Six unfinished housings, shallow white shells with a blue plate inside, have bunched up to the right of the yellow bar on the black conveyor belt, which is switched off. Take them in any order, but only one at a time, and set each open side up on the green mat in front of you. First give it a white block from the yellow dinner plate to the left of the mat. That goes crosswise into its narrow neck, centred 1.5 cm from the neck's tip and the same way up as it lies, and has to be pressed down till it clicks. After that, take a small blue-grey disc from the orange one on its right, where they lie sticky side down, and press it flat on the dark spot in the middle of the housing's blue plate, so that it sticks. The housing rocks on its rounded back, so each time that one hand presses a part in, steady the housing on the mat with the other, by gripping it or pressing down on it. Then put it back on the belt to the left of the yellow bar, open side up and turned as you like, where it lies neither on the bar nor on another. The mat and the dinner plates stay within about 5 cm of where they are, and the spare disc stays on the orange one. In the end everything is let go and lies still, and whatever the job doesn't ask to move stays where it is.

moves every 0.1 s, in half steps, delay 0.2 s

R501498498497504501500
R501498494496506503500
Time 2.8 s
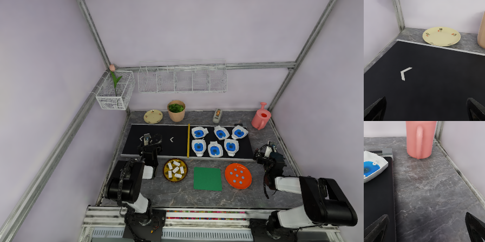C550 R620705357531539587595489470092 L442702374472532590596504528092

R490500490490516506485
R477500488488526509485
R450498487484536517475
R439500483481548522482
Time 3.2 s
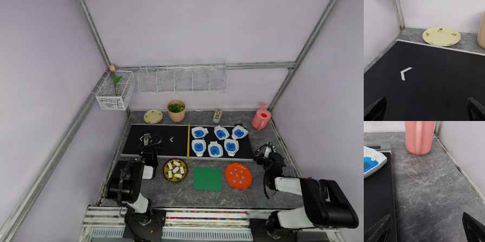C550 R618706356533543584594489469082 L442702374472532590596504528092

R432500479478554524474
R435502474478558524482
R439510465476560523474
R441522457473560524482
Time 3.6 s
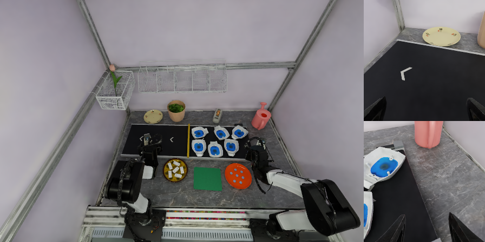C550 R602702358537552577591498458048 L442702374472532590596504528092

R439524453473560524489
R436516454476560523500
R428510457477560526500
R422508455479560527500
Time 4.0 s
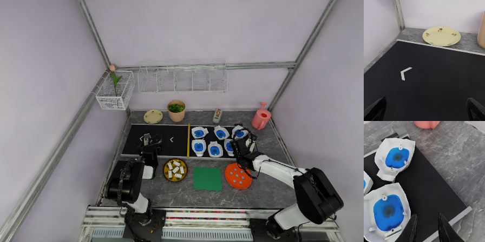C550 R586702358542566563579508439025 L442702374472532590596504528092

R412506457481560531500
R403508457482558533500
R412514461486550531500
R424520464488544526500
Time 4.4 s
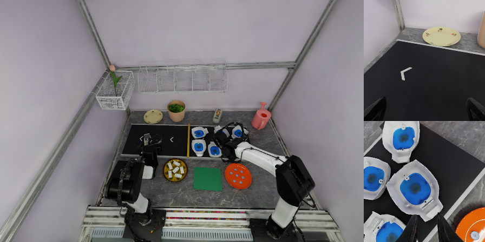C550 R565701359540578547557520420025 L442702374472532590596504528092

R460528465488532514500
R484532471489522503500
R504526475490514497500
R509518480492508493500
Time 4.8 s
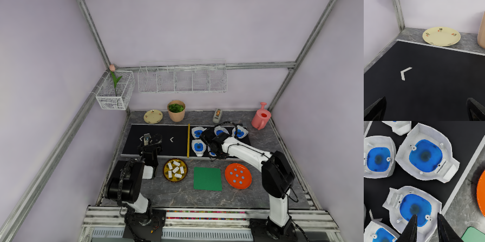C550 R553703357535585540540525412025 L442702374472532590596504528092

R510510482493504492500
R511510483491502491500
R511510483491502491500
R511510483491500491500
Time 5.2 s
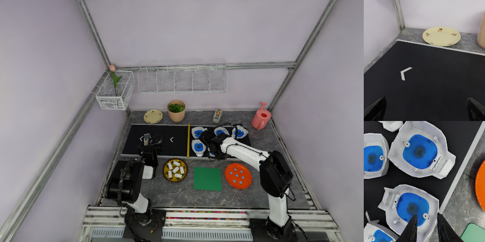C550 R553704357535585539537525411025 L442702374472532590596504528092

R508508486493500492500
R505502491495500493500
R505500496
R503496499
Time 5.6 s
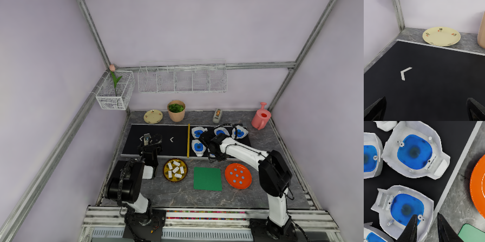C550 R554706355537586536537521410025 L442702374472532590596504528092

R503496504
R502496505
R500496504
R502496505
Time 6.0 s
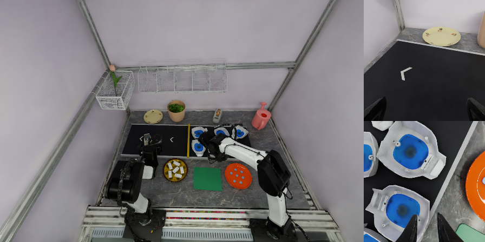C550 R554706354538586534538519409025 L442702374472532590596504528092

R503498504
hold
hold
hold
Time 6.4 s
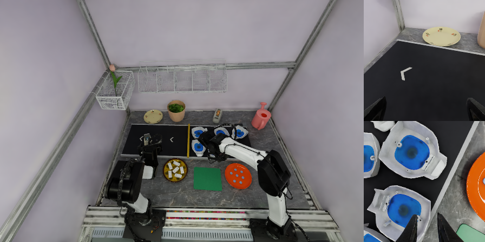C550 R554706355539585535538520409025 L442702374472532590596504528092

R495518504504500502500 L501508494494498499478
R492536507505500503500 L503516486486498497478
R494550503502500501500 L512520474474494493467
R497562496 L518514467469492490478
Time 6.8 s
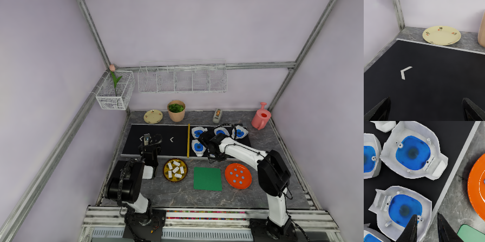C550 R554706355538585536537521410025 L442703374472534590596505528077

R497552496 L528506461462490486467
R498538499 L531506455456486485478
R495526502 L536512442445484484489
R497526501 L535520430437484482500
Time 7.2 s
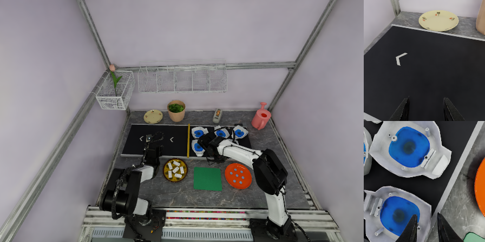C550 R554713356539585536538521410025 L447703370474548584596503527034

R499526497 L538524416427482479500
R503526495 L541522406422482476500
R504522493 L557520394413482471500
R504518493 L565524383403482468500
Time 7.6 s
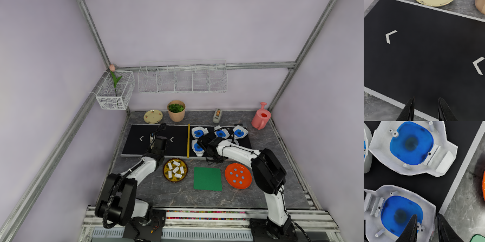C550 R553714357538585537537522410025 L456702365478570568595500530028

R504516493 L574530381400484466500
R505516491 L577528383401486465500
R505516491 L562540402419488470500
R505516491 L547550421435490476500
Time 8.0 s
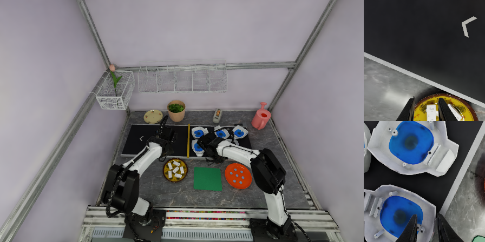C550 R553715357538585537537523410025 L468702356490593535594497535028

R504512493 L524550438455492487500
R500508496 L512540457471494495500
R499504497498500499475 L504522472482496499500
R498500499498500499475 L499514477488496501500
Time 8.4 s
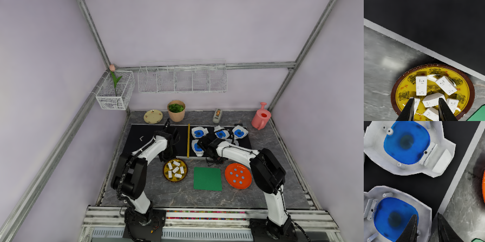C550 R554717356539585536537521410025 L475710347501600507592496539028

R498500499498500499493 L495512479489496503500
L494510478491498504500
R498496499 L494510481491498504500
R498490499 L493510480491498504500
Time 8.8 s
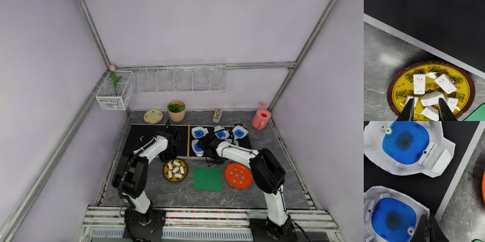C550 R554717356539585536537521410005 L476711347502600505592496540028

R500454496 L494508485492498502500
R502420492 L494506485494498503500
R500398491 L497504489
R499388488503498504496 L497502494
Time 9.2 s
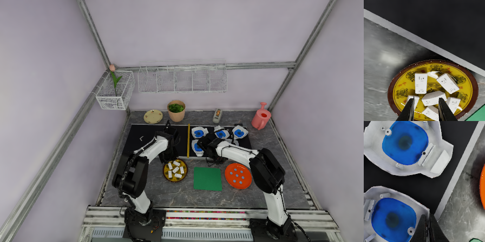C550 R554716355540585535538519409005 L476711345502600503591497541028

R492406468503488506496
R485430451505480507496
R472454410504462505496
R458472380503448504496
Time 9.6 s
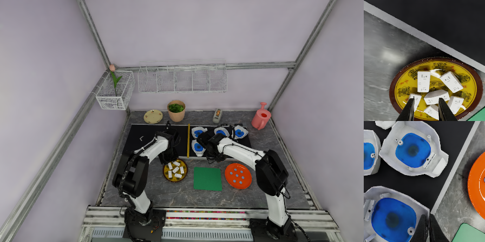C550 R553705353539585536540519410005 L476712344501600501591499541028

R443486365503438506496
R432492365507434513496
R440520393509444514496
R449544418506456515496
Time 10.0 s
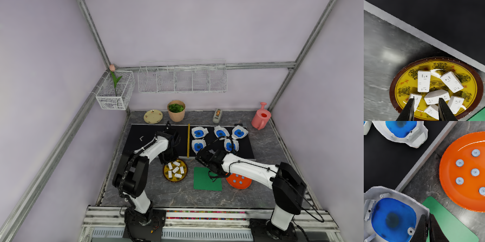C550 R548704332530585543563516424005 L476712344501600501591499541028

R467552460505474512496
R479546484503488511496
R483522502503494511496
R485510506502496508496
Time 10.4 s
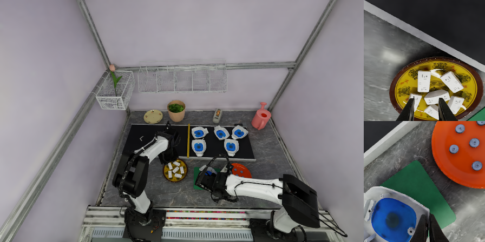C550 R543712317519585549578517440005 L476712344501600501591499541028

R489502503501496507496
R492500502500496504496
R496500500
R496500500
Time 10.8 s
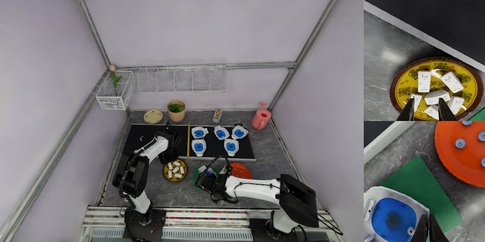C550 R542715317517585550578520441005 L475712344501600501591499541028

R496498500
hold
hold
hold
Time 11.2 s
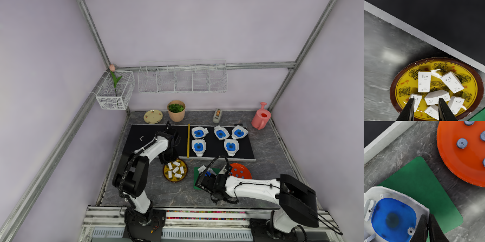C550 R542715317516585550579520442005 L475712344501600501591499541028

hold
R500496500
R500496500
R499496502
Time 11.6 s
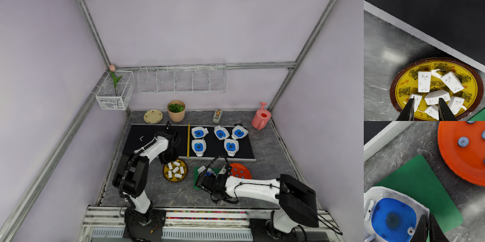C550 R541715317515585550579519442005 L475712344501600501591499541028

R499494502
R499494502
R499494502
hold
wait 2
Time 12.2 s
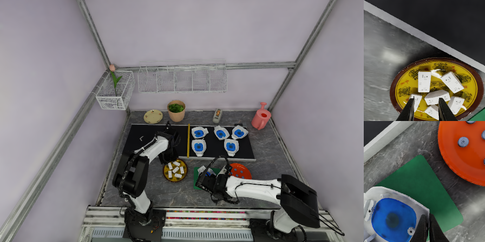C550 R541715317515585550579520442005 L475712344501600501591499541028

hold
R499510502501502503496 L504516502503504499500
R498520504 L504534505504508497500
R499534502 L500546496501508498500
R500546500 L498548487497508501500
R503546499 L499536490
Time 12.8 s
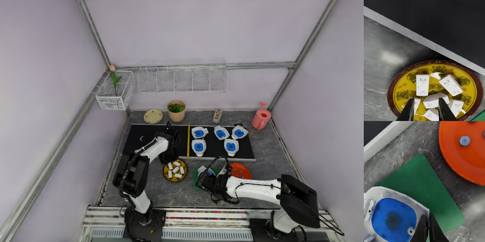C550 R541716317513585551579522442005 L476715345501600502592498540028

R503542499500502496496 L501526498
R502530501 L502524501
R500520500 L501524498
R504516502 L500522496
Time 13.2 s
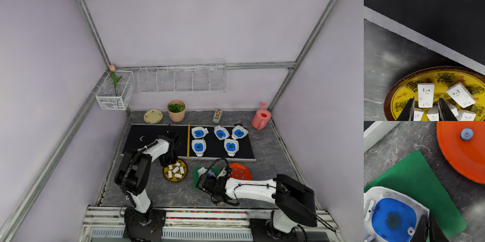C550 R542720317513585551579522442005 L475719344501600501592499539028

R506514501 L499516493
R506514501 L499512493
R507516499 L499508493
R507514499 L499508493
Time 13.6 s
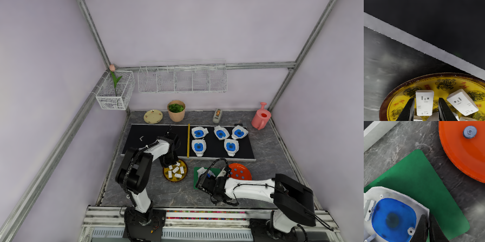C550 R541720317513585551579522442005 L475721344501600502592498538028

R506508501 L499506493
R504504500 L498506492497502501490
R504502500 L499504493497500501490
R504502500 L500504496500500500476
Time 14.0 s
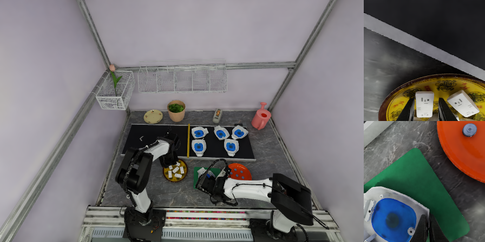C550 R541722317514585551579522442005 L475722344501600502592498538026

R504502500 L500502496500500500481
R504502497 L500498496500500500482
R504502497 L498494495498500499483
R504502497 L500460496498500499483
